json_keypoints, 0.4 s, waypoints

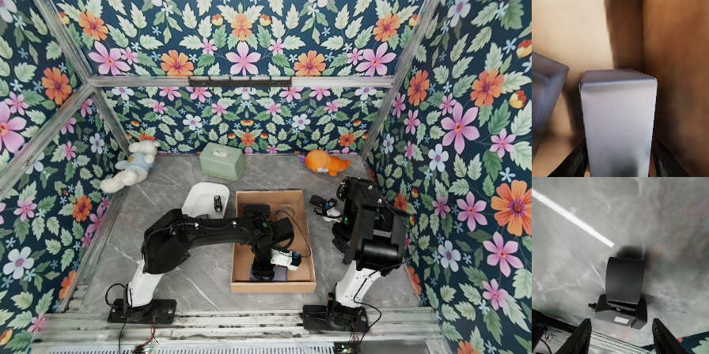R 236 -368 63, -26 -7 -96, 61 -79 -11, 55. L 118 -89 41, -28 -15 -95, -96 9 26, 59. Camera -157 -83 882, 64 1 -77, 3 -100 1
{"right": {"points": [267.5, -360.0, 178.6, 213.4, -338.5, 67.1, 259.3, -397.9, 59.0]}, "left": {"points": [151.5, -70.8, 154.7, 80.3, -85.6, 51.4, 156.3, -92.8, 30.4]}}

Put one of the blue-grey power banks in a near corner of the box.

{"right": {"points": [267.1, -360.3, 177.4, 212.5, -340.1, 66.0, 258.3, -399.1, 58.2]}, "left": {"points": [151.6, -70.8, 155.5, 99.7, -87.4, 46.8, 137.4, -91.0, 36.4]}}
